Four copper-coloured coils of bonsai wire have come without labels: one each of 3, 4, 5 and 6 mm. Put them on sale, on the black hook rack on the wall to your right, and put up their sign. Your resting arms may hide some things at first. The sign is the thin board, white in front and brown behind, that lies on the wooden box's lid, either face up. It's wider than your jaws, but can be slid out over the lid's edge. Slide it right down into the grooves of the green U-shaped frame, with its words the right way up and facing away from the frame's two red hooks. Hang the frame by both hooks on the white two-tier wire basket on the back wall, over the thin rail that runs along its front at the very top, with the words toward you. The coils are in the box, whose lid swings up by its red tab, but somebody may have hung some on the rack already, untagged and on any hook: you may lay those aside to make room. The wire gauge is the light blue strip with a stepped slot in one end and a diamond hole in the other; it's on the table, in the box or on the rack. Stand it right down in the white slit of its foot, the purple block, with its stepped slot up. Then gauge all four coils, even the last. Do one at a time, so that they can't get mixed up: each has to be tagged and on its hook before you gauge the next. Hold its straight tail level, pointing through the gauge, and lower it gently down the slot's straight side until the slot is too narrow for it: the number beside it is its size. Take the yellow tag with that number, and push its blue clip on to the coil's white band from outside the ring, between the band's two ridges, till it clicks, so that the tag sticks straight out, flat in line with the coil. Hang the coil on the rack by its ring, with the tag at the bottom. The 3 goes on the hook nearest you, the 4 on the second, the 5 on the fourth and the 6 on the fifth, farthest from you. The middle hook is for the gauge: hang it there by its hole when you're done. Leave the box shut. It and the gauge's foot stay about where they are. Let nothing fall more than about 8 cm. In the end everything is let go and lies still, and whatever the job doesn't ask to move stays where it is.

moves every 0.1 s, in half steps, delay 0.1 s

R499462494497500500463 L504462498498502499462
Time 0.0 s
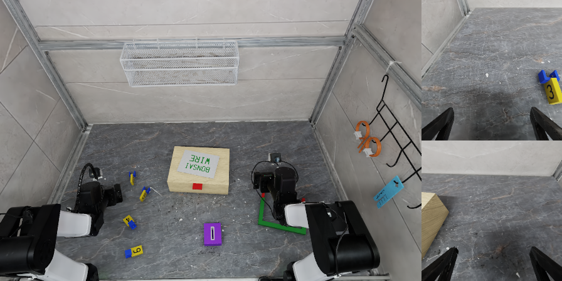C550 R555700379495544590600497507095 L395712368476556580597507524095

R499424492496500499463 L507422495497504500462
R495408471484496498480 L528402487490514500479
R490410454472494496500 L547406479480524499500
R487450429453492496500 L564448458460534499500
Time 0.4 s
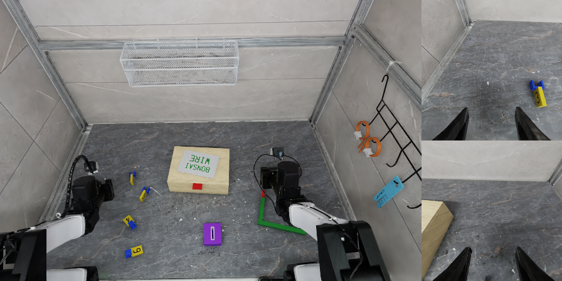C550 R556685377495544589600497507059 L397695368478552582597506521058

R484486411438490494500 L572476442447538499500
R484498401432490492500 L571480436447538499500
R484494395434490493500 L572470435450540499500
R485482394437490493500 L571462433452540500500
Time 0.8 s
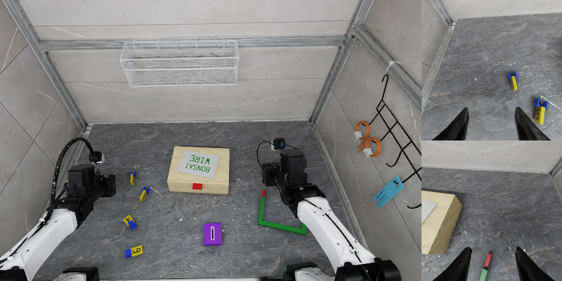C550 R553679367493565575599497512059 L408688363493568573600508502058

R486476392438490494500 L569456435454540500500
R489472392438490494500 L571454433454540500500
R487472390438490494500 L569456432454540500500
R491492414450494496500 L556470439459532501500
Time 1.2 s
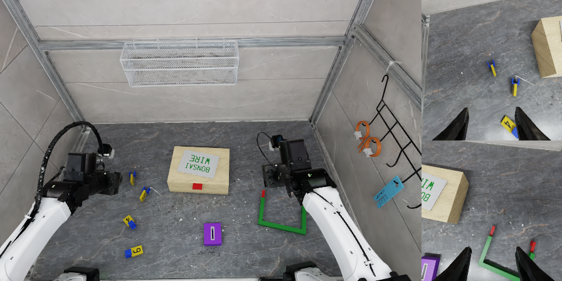C550 R551670356492581558598497517059 L419677358507579561598506481058

R495510435463496499500 L539486447466524501500
R500520454476500499500 L524496453473518502500
R500512472484500500500 L519496464479514501500
R498504483492500501500 L517490475484512500500
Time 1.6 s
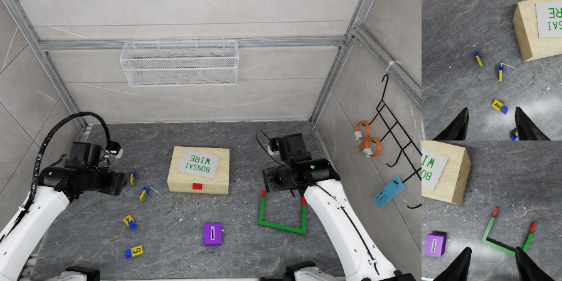C550 R551671350493588547598498519059 L424674352512586549596503471058

R497502488493500502500 L518488481487512500500
R496500492 L516486482490512500500
R495498496 L516486482490510500500
R497496500 L514488486493510499500
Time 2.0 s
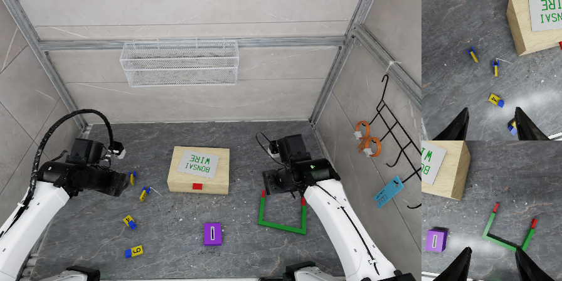C550 R551672348492590544598499519059 L426673350514588544595501467058

R498496503 L512492489493508499500
R499496502 L506496492496506499500
L505496494
L505494494
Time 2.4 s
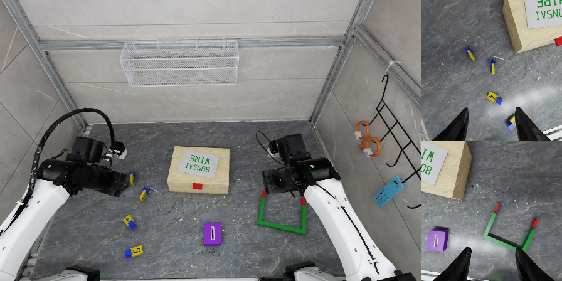C550 R550671348492589544598500519059 L427672349515589542594500466058

L504494495
L502494497
L502496497
hold
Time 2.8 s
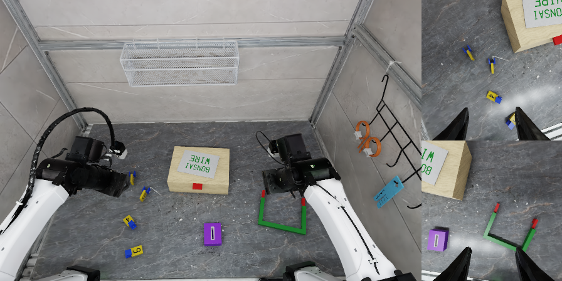C550 R550671348492589544598500519059 L427672349516589542593500464058

hold
hold
hold
hold
R480508522501490498460 L510504503502492491500
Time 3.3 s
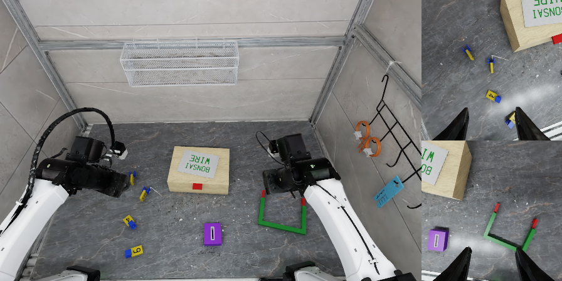C550 R550671348492589544598500519059 L427672349516590541593500464058

R459516542504480498460 L520510503504486482500
R444522561507472498461 L528514504504480475500
R439522571510468497481 L528518504506476469500
R438516576514464498494 L531514506509474466500
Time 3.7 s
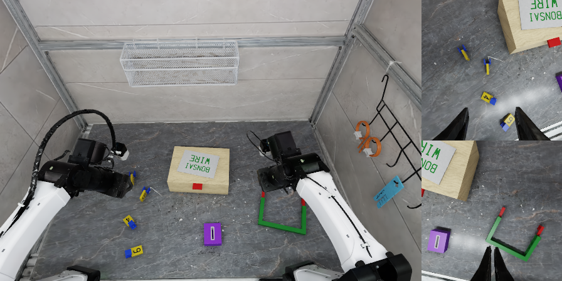C550 R544676353488590541596499529000 L431674348521588542595492469058

R436512577516464500500 L531512509512474466500
R435512579516464500500 L534510512512474466500
R434514577514462501500 L533508516512472466500
R434514577514462501500 L533508516510472465500
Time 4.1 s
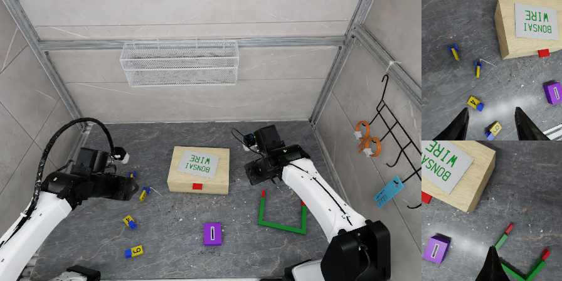C550 R534679364482589541590498544000 L435677348528584547596480478058

R433514575514462501500 L532508518511472463500
R432514573514460501500 L530506516511472463500
R432514573514460501500 L530504516513472464500
R430516572513460500500 L532502518514472463500
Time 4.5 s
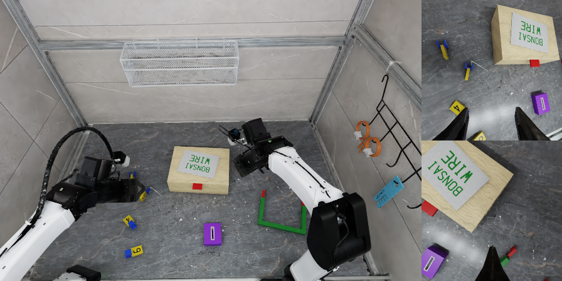C550 R524683374475588540581496559000 L440680348534578552593466489058

R431518571513460500500 L532502518514472463500
R431518568513462500500 L529502521513470464500
R432520566513460500500 L528500522513470464500
R432522566511460499500 L527498524514468463500
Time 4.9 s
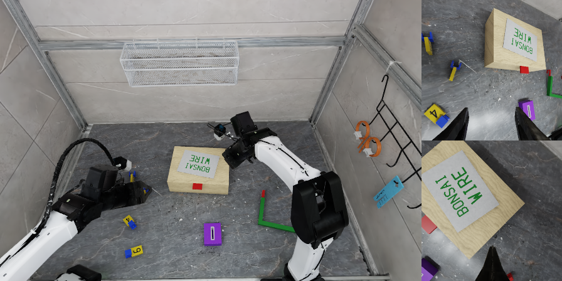C550 R514686385469587539569493572000 L445683348541571557588453496058

R433522565510460500500 L523498523516468464500
R433524562510460500500 L523496523516468464500
R433526559508460499500 L523494523517466462500
R435528556508460499500 L521492525517466462500
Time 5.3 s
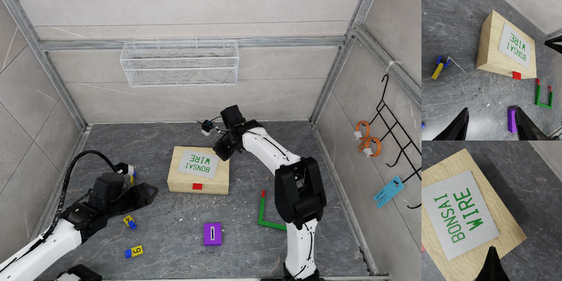C550 R504689397462585537556489582000 L450686348544564563580441505058

R435532553504460498500 L521492525517466462500
R437536547502458497500 L520488526517466462500
R440538544501460496500 L519490525517466462500
R462534519498470496500 L521496525516462457500
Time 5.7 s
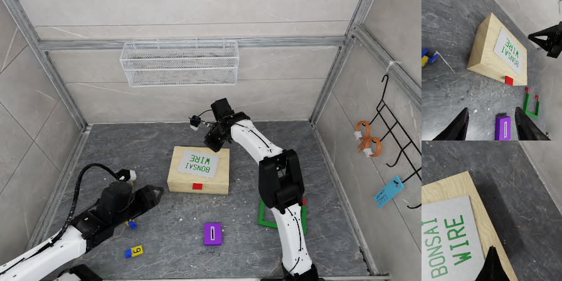C550 R493692409456583535541484590000 L455688348545556570570430511058

R482528496495480496500 L524500524517460452500
R498520480492488497500 L529500525518456448500
R500512487496492499500 L527492527521454445500
R499510492497492500500 L528482530522452441500
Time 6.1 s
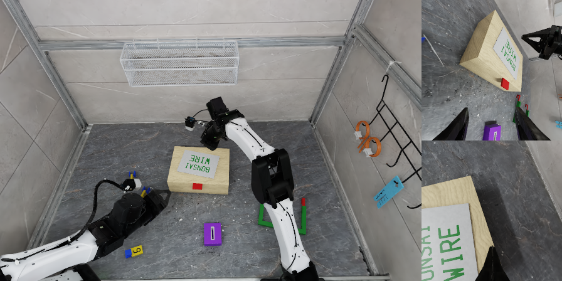C550 R491694409455584531535484592000 L462695348543548577557420518058

R498508493497494500500 L523476529523450439500
R499510494 L519472528523450439500
R501508496 L513470523522454443500
R501508498 L504468521521458448500
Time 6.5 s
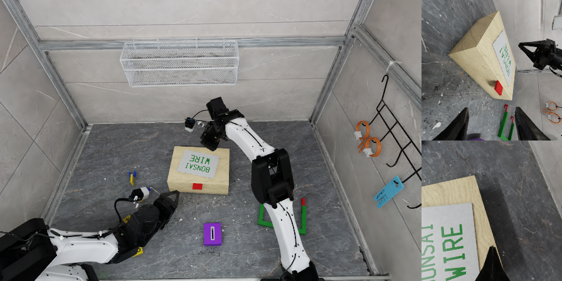C550 R491694408454584530533485593000 L469698350538536585537410522058

R501508498 L491466518518468458500
R503508500 L490468515516472464500
R503508500 L492472514513474467500
R503508500 L498484509511476470500
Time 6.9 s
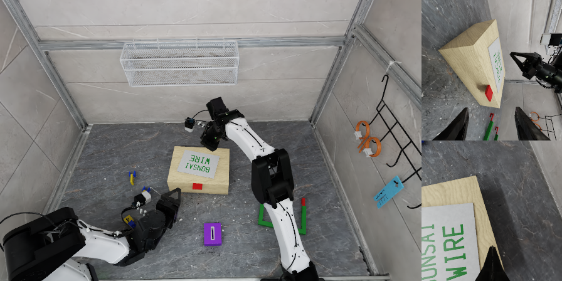C550 R491694408454584530532485593000 L470696351532527591521404521058

R503508500 L501488508510478472500
R503506500 L501482511511478470500
R501506498 L497480510511480473500
R500504500 L491480508509484479500
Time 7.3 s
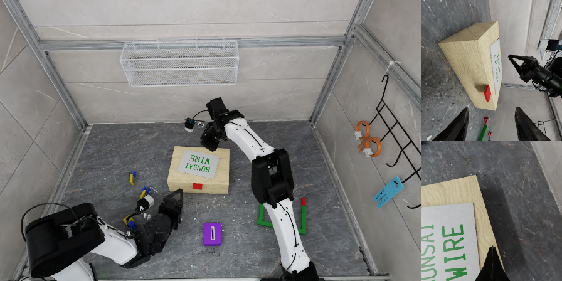C550 R491695408454584529532485593000 L473698352529523593512403520058

L488480506508486483500
L488482506507490488500
L489486504505492491500
L489488504503492492500
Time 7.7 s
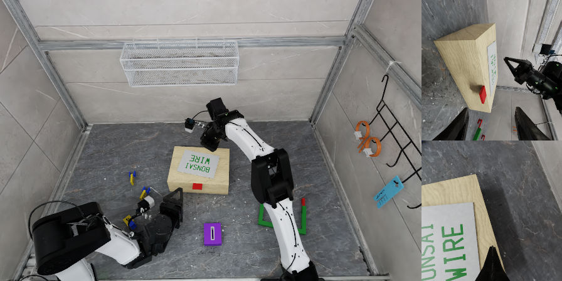C550 R491695408454584529532485593000 L472696352527519594507402518058

L490492503502494494500
L493494502502496497500
L494496501
L497500500
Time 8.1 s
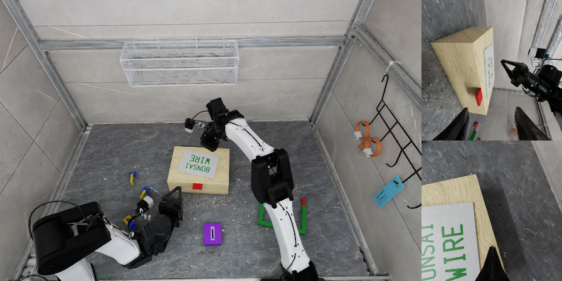C550 R491695408454584529532485593000 L472695352525517595504401517058

L497504500
L497506500
L498506499
L500506497
L500506497
L498506499
L498504499
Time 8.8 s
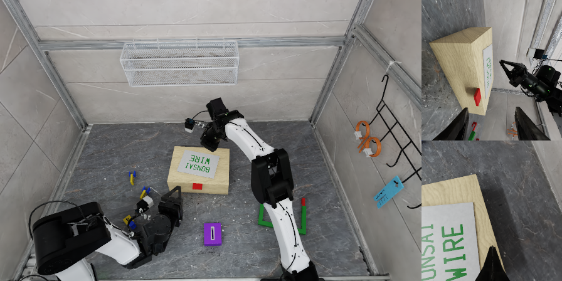C550 R491695408454584529532485594000 L471695352525517595504401517058

L500504500
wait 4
R501516496
R499530494
R501536493
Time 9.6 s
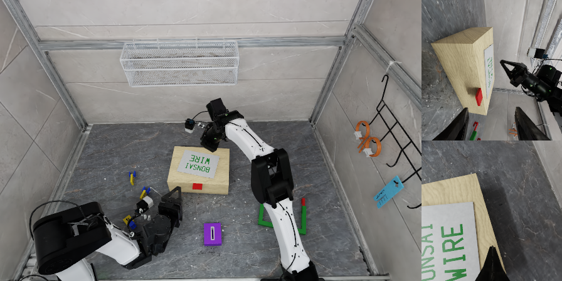C550 R491699407455585527532487594000 L471695352525517595505402517058

R497516500
R494498508509500505500
R495496506508500503500
R497502500
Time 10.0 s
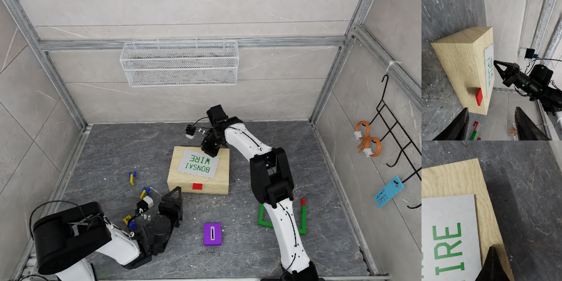C550 R491703407454585528532486594000 L472695352525517595505402517058

R500508497
R502510494
R502514491
R503520490
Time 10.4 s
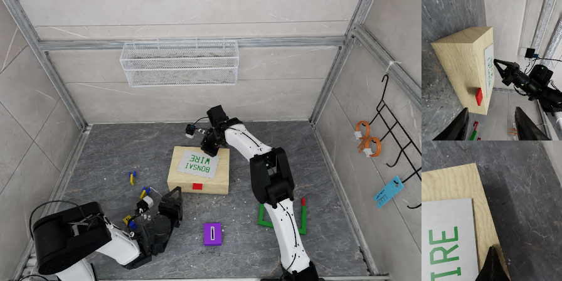C550 R490703408453583530532485594000 L472695352525517595505402517058

R504522488
R504522488
R506520487495500496500
R507522485494500495500
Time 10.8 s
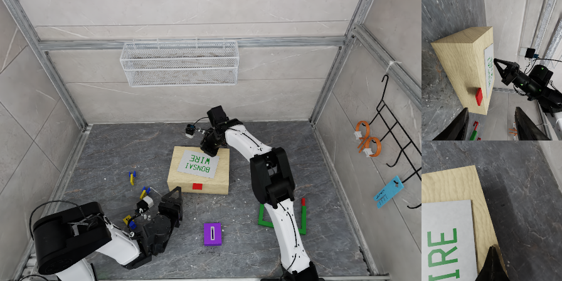C550 R490703408452582531532484593000 L472695352525517595505402517058

R507522485494500495500
R507522485494500495500
R507522485494502495500
R507520485494500495500
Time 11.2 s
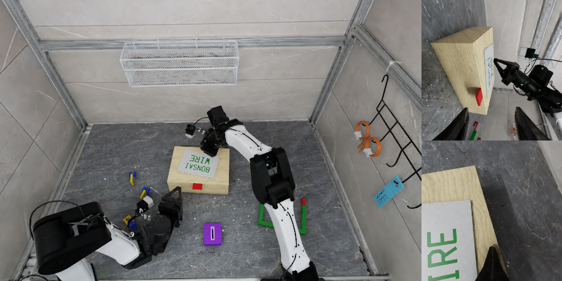C550 R490703408452582531532483593000 L472695352525517595505402517058

R507522485494500495500
R507522485494500495500
R507522485492500494500
R507520485492500494500
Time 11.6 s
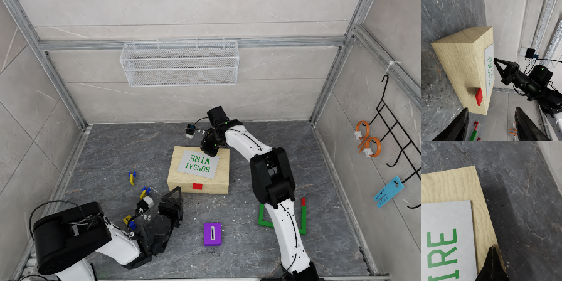C550 R490703408452582531532483593000 L472695352525517595505402517058

R507520485492500494500
R507520485492502494500
R504514475492502494500
R503508464492502494500
R498506445492500494500
R492504427491500495500
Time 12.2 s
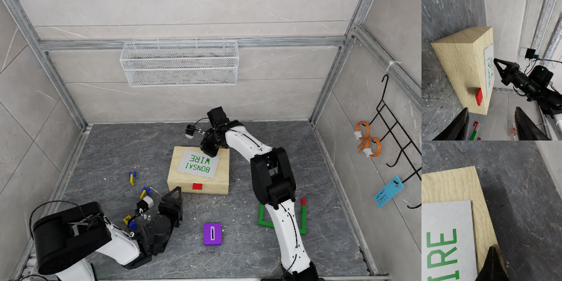C550 R490703408452581533532481593000 L472695352525517595505402517058

R487504413491500495500
R482504410490500497500
R480504410490500497500
R477504413490500500500
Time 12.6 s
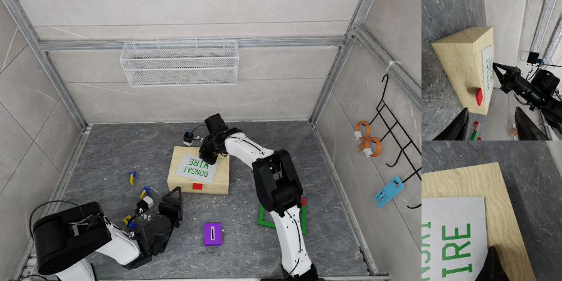C550 R488703397453582533532481593000 L472695352525518595505402517058

R483504425490500500500
R486504438490500500500
R491498457490500500500
R495492471490500500500
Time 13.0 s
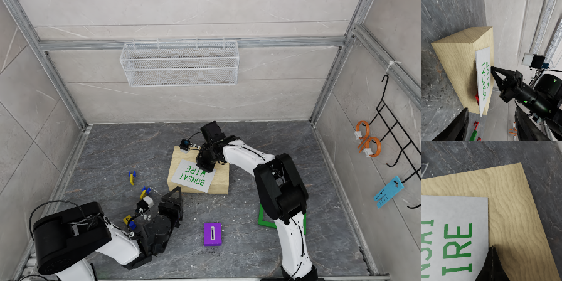C550 R486703390454582533532481593000 L472695352525518595505402517058

R500462484490500500500
R502432494491500498500
R500432497493500499500
R493436509
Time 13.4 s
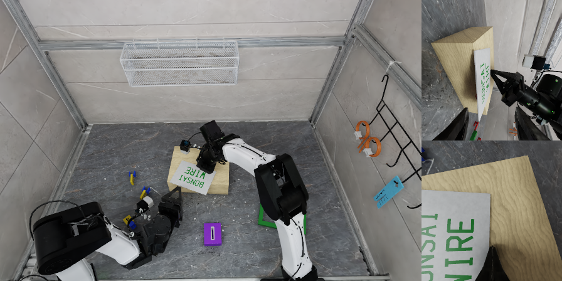C550 R488700387457586527532486594000 L472695352525518595505402517058

R490454513505500507500
R490462513507500508500
R485458519510500510500
R484456523511500512500
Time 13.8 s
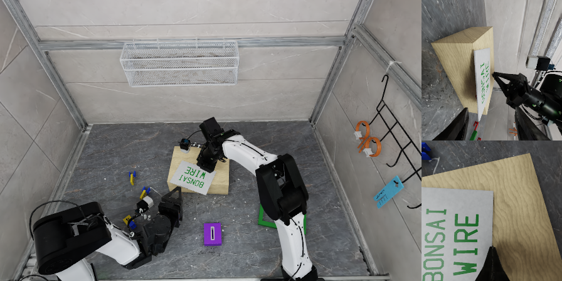C550 R489700386458587525531488594000 L472695352525518595505402517058

R484456523511500512500
R485462519510500510500
R488474511507500508500
R492484507503500505500
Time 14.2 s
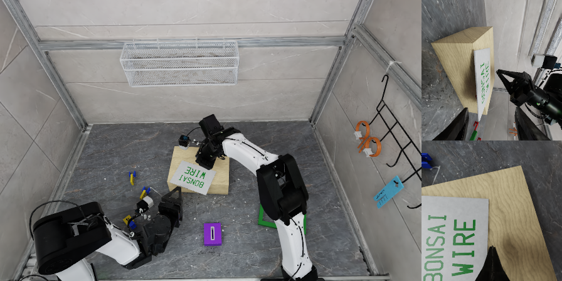C550 R487697388456585528532486594000 L472695352525518595505402517058

R496486505
R499488504
R499492502
R500494500
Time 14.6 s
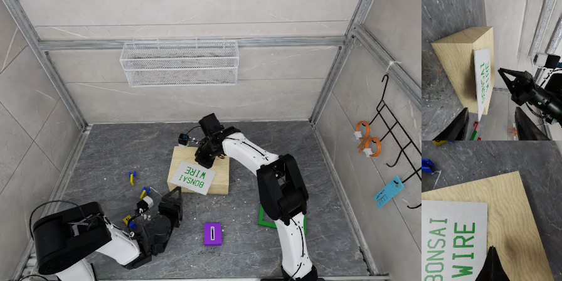C550 R486696389454584528532486594000 L472695352525518595505402517058

R500496500
R502496501
R502496501
R500496500
R500496500
R500496500
R500496500
R500496500
hold
R524488483501500496536 L503506512501506498500
R546478465499500492536 L505514527501514498500
R564474448496498486524 L507518536504518498500
R581490437492498481500 L514508537507520495500
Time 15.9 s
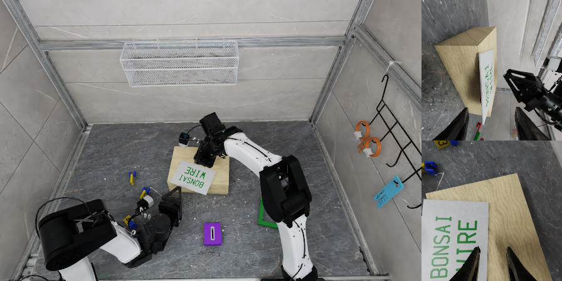C550 R489690386454584529532485594036 L470700356527520594507402519058

R591514434490498477500 L524494531508522493500
R596536428486498473500 L528482530510520490500
R594544426484498472500 L526478528509514492500
R593540428486498473500 L523484526509510495500
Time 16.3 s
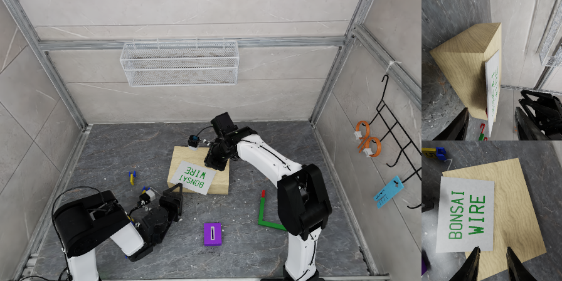C550 R500687377459587528531484594036 L472702361533520592508402518058

R593538428487498474500 L520486523508508496500
R593538428487498474500 L514488524507506495500
R593538428487496474500 L511488524505504497500
R591542427486496473500 L513486526507502495500
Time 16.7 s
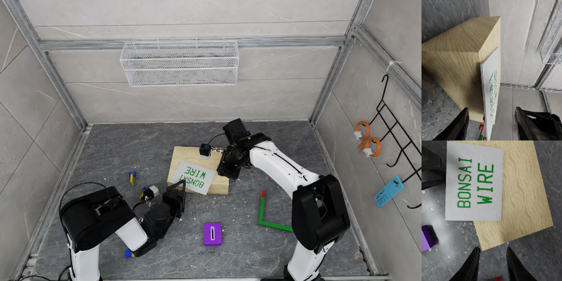C550 R512688369465590526530484594036 L475702364536519592507402517058

R591544424486496473500 L510488516505502497500
R592546422484496472500 L505492509
R591546424484496472500 L502490504
R591546424484496472500 L500490503
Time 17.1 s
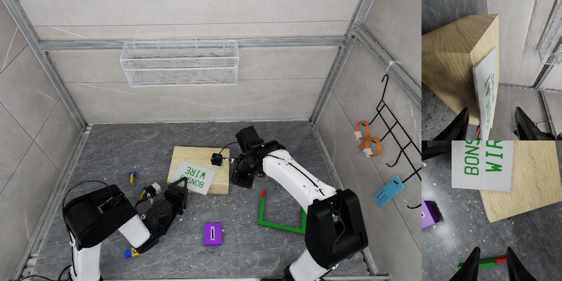C550 R524689360472593525529483594036 L476702366536518592506402516058

R592548422483496474500 L500490503
R592550420481496472500 L500490503
R590550418481494472500 L500490503
R590552416480494474500 L500490503
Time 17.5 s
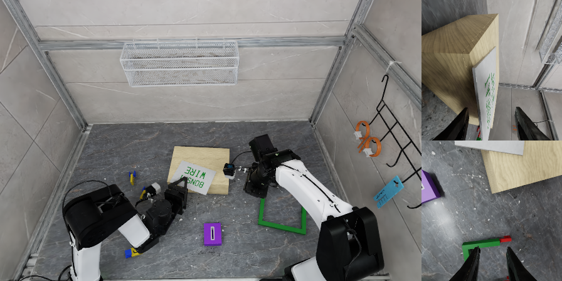C550 R535691352480595524528482594036 L476702366536518592507402516058

R590552416480494474500 L500490503
R590554416478494473500 L502492501
R587556416478492473500 L502494501
R580556418477492474500
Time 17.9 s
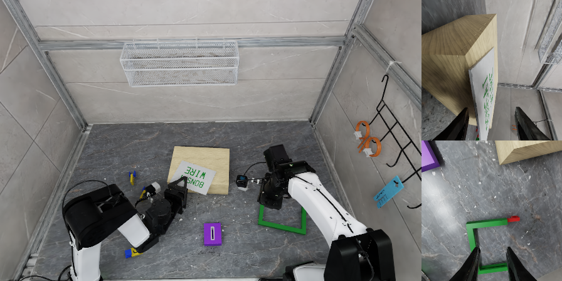C550 R547695344488597522527482594036 L476701366537516592506401515058

R562548432478492480500
R551548439478492483500
R545550444480494484500
R543554442478494485500
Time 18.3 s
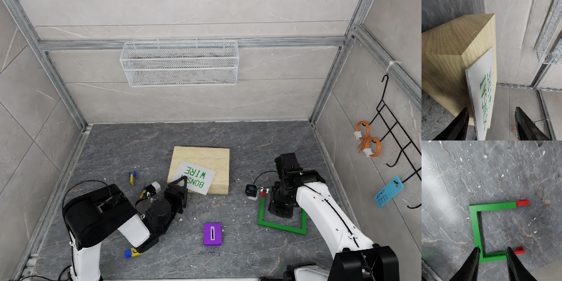C550 R555698338493598520526482595036 L476700367537516592506401515058

R537548447481494485500
R533542455483494486500
R528540458483494489500
R527538460483496489500
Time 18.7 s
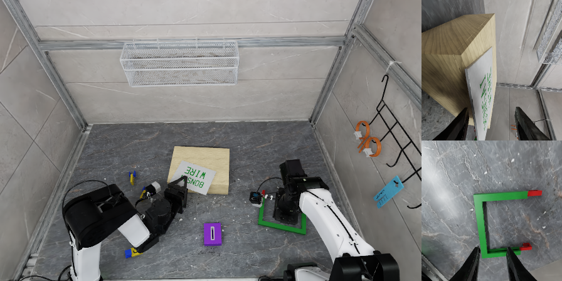C550 R558701335496598519524483595036 L476700367537516592506401515058

R525538459483496489500
R525538459482496491500
R525538459482496491500
R520536462482496491500
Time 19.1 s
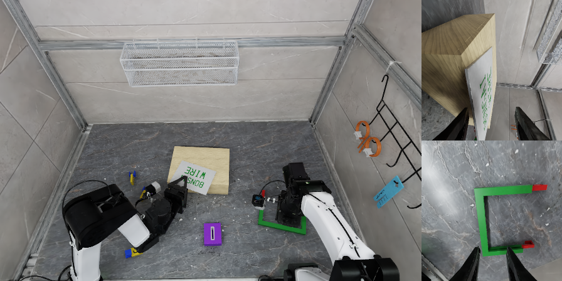C550 R561702334497598519524483595036 L476700367537516592506401515058

R513532464482496491500
R512530466482496494500
R510528467482496494500
R509528466482496494500
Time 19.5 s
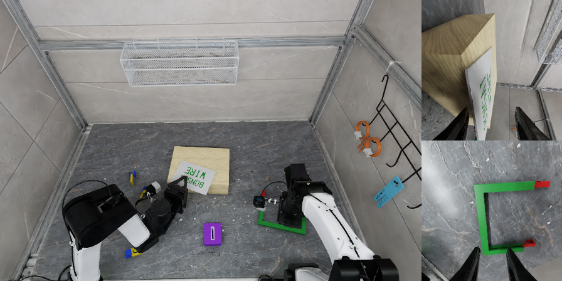C550 R561703333498598519524482596036 L476700367537516592506401515058

R509528466482498494500
R508526468484498495500
R506518477485498496500
R502512484491498498500
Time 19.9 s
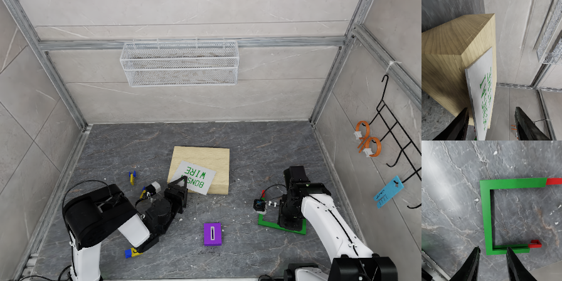C550 R562706330500599513522487597036 L476700367537516592506401515058

R502504491
R501502496
hold
hold
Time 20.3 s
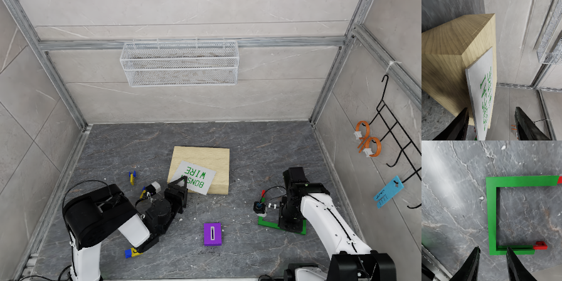C550 R562707329501599511522489597036 L476700367537516592506401515058

R503528502 L500500500500500500460
R508558503 L500500500500500500460
R508564506 L500500500500500500460
R504554518 L500500500500500500481
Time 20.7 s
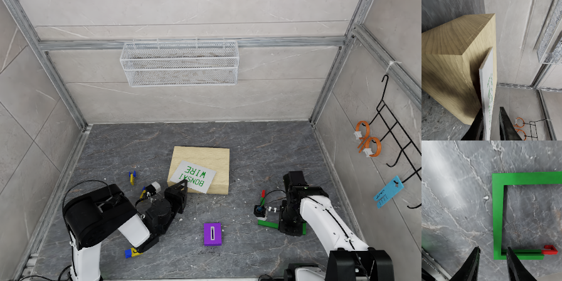C550 R564714326501600507522493597036 L476701367537516592506401515006

R501540531509500502500 L500500500500500500494
R498536532510500500500
R499538527509500502500
R498524522509500502500
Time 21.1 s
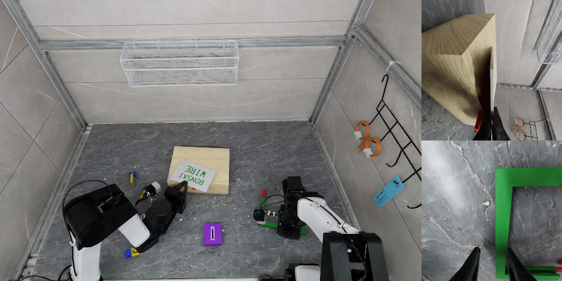C550 R564720328501600507522493597036 L476701367537516592506401515003

R498518522509500502500
R497518520509500502500
R497518520509500502500
R498516522509500502500 L498480499
R498518522509500502500 L498464499
R498518522509500502500 L498452499
R498516522509500502500 L500456500
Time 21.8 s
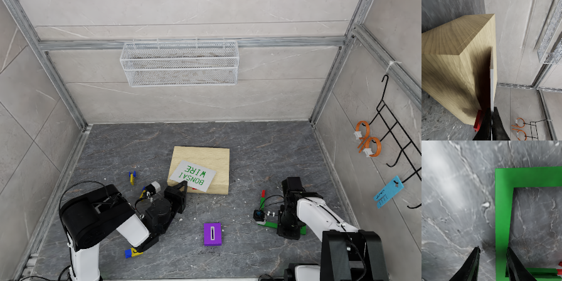C550 R564720328501600507522493597036 L476698366536517592507401515003

R498516522509500502500 L500460500
R497516520509500502500 L500468500
R497516520509500502500 L500462500
R498516522509500502500 L502454501
